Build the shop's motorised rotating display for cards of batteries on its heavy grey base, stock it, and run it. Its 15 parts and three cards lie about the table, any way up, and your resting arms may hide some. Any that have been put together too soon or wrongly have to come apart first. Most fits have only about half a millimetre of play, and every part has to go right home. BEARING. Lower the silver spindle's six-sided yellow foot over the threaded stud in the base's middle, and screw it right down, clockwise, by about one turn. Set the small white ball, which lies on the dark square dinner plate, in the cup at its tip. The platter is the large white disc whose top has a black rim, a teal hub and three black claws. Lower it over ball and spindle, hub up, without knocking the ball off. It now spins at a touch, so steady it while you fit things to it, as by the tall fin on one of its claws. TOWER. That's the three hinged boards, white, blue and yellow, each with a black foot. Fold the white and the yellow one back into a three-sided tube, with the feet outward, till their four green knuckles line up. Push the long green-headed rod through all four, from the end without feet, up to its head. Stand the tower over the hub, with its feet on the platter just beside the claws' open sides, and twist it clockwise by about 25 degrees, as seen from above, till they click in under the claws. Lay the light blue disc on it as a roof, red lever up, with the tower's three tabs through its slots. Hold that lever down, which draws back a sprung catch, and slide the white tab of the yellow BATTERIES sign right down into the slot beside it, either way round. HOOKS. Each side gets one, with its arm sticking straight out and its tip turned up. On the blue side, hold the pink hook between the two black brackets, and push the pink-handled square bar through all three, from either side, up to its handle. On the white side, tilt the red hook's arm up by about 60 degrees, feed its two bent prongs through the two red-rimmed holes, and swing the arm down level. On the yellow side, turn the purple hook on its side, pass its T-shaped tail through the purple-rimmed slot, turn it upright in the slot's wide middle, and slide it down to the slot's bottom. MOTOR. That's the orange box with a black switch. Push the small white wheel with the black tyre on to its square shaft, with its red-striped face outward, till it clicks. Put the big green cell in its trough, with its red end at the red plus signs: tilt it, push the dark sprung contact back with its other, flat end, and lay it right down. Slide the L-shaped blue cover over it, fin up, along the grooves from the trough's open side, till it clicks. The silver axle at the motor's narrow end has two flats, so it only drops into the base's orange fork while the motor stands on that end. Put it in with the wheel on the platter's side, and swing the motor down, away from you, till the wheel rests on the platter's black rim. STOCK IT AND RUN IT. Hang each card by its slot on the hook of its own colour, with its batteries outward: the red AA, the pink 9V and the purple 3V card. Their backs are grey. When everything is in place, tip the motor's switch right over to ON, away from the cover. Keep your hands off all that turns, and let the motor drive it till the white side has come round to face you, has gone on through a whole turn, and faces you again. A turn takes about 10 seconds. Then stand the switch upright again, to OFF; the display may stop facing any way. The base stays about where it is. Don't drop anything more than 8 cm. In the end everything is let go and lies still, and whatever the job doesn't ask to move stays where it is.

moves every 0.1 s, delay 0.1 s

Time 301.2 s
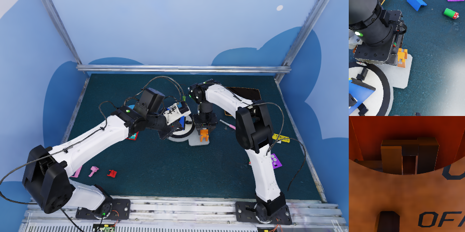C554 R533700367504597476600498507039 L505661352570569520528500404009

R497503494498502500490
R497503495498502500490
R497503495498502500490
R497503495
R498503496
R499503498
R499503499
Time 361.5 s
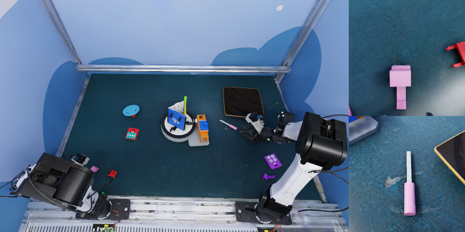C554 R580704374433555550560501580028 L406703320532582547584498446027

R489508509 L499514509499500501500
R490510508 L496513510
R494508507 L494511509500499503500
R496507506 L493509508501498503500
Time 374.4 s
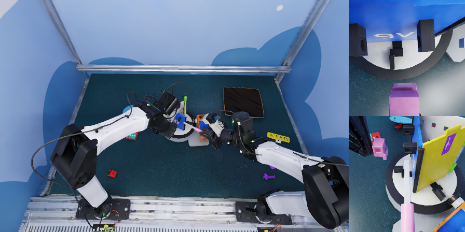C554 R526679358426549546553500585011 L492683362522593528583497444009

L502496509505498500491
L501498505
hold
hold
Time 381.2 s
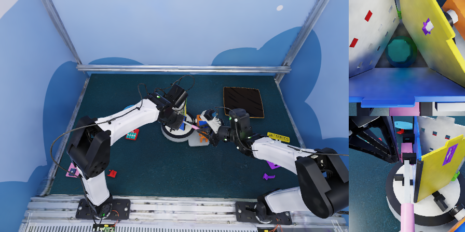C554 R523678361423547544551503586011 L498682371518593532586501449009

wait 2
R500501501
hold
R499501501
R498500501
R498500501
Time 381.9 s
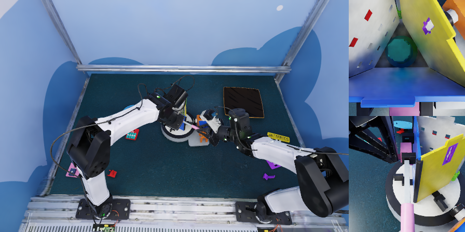C554 R523679361423547544551504586011 L497682371518593532586501449009

R497499502
R497498502
R496498502
R496498501
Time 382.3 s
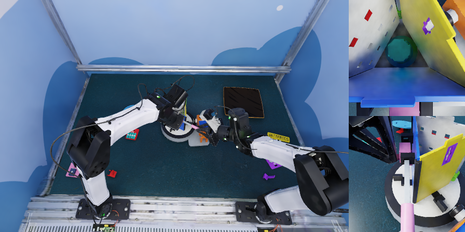C554 R522679361423547544551504586011 L497682371518593532586501449009

R496499501
R497499501
R497499501
R498499501
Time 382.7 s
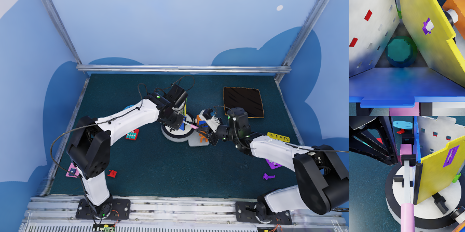C554 R522679362423547543551504586011 L497682371518593532586501449009

R498499501
R498499501
hold
hold
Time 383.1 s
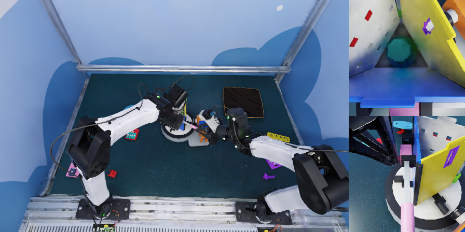C554 R521679362423547544551504586011 L497682371518593532586501449009

hold
hold
hold
hold
L500500501
hold
L499500501
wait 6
R499500501
R498500501
R498500501
R497499501
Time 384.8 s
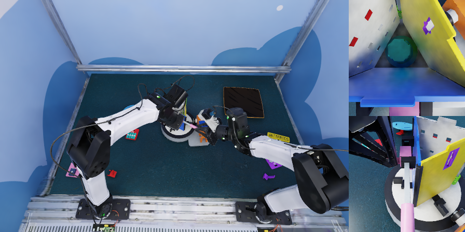C554 R521679362423547544551503586011 L497682371518593532586501449009

R497499502499500499490
R497499502
R497500502
R497500501
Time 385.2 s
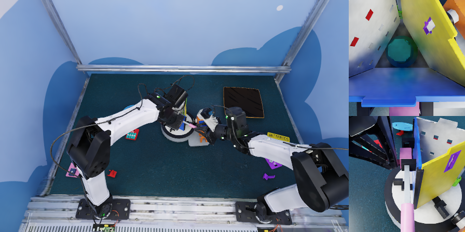C554 R520679362423547544551503586011 L497682371518593532586501449009

R497500501
R497500501
R498500501
R498500501
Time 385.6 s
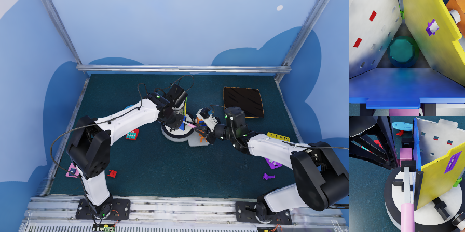C554 R520679363423547544551503586011 L497682371517593532586502449009

hold
hold
hold
hold
hold
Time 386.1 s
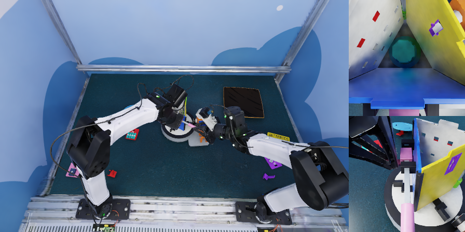C554 R519679363423547543551503586011 L497682371517593533586502450009

hold
R499500500
hold
R497500501
R496500502
R495500502 L502500499
R494500502 L503500498
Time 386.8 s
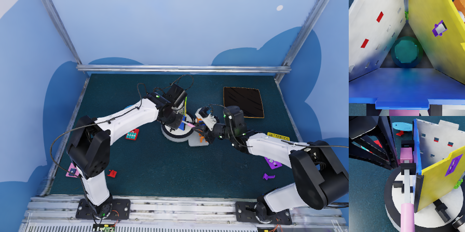C554 R519679363424548543551504586011 L496682372516593533587503450009

R493500503 L504500498
R492500504 L504500497
R492500504 L505500497
R492500505 L507500497499502498491
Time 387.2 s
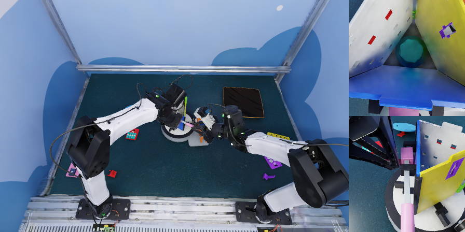C554 R517679364423548543550504586011 L495681372514593534587504451009

R492500505 L508500497499503497491
R491500505 L509501497499503497491
R492500505 L510501496499503497491
R493500504 L511501495499504497491
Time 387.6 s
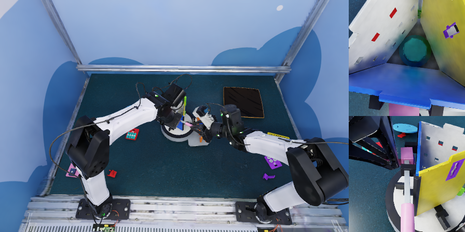C554 R516679364423548542550504586011 L494681373513593535588505452009

R493501503 L512501495498504496491
R494501503 L512501495498504496491
R494501503 L512501495498504496491
R494501503 L512501494498504496491
R494501503 L512501494498504496491
R494501503 L512501494498504496491
R494501503 L512501494498504496491
R494501503 L512501494498504496491
R494501503 L513501494498504496491
R494501503 L513501494498504496491
R494501503 L512501494498504496491
R494501502 L512501494498504496491
R495501502 L513501494498504496491
R495501502 L512501494498504496509
R495501502 L512501495498503496500
R495501503 L512501495498504496514
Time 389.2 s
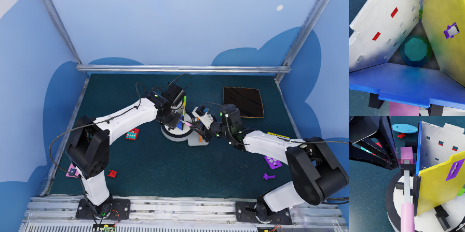C554 R516679365423548543551504586011 L493681373513593535588506452009

R495501503 L511501495498503496512
R496501502 L503501500500501499507
R496501502
R496501502
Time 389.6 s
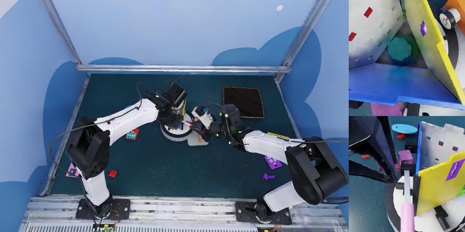C554 R515679365423548543551504586011 L496681371517593533586503449022

R496501502
R496501502 L500501501500499499506
R496501502 L500501501500499499506
R496501502 L499501502
R496501502 L498501502
R496501502 L498501502
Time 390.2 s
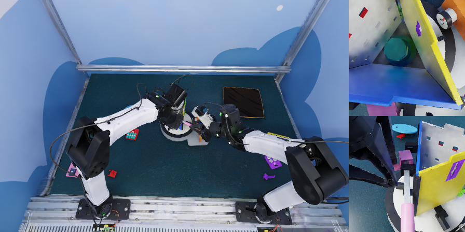C554 R515679365424548543551504586011 L497681371518593532586501448028

R496501502 L498501502
R496501502 L498499501
R496501502 L498497500
R496501502 L496493499502499500500
R496501502 L493489497503499499500
R496501502 L488483495508498496500
R496501502 L483477493512498493500
R496501502 L477472492517498490500
R497501502 L475469497521497488500
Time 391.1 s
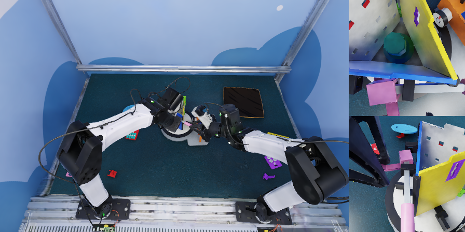C554 R515679365424548543551504586011 L495680368524590537585498448028

R498501502 L477471505520496491500
R498501501 L481473513518495494500
R498501501 L483478518514494498500
L483484516510493501500
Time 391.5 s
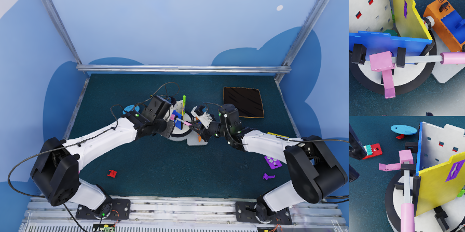C554 R515679366424548543551503586011 L493676364538581546583492445028

L482486514508493503500
L482487512507493504500
L481489511506493505500
L480489511506493505500
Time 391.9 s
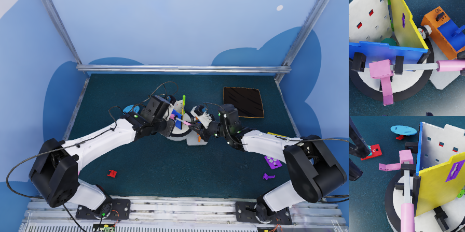C554 R514679366424547544551503586011 L494674365540578548583492445028

L482491509505493505500
L485494507504494505500
L489498504502495505500
L492500503501497504500
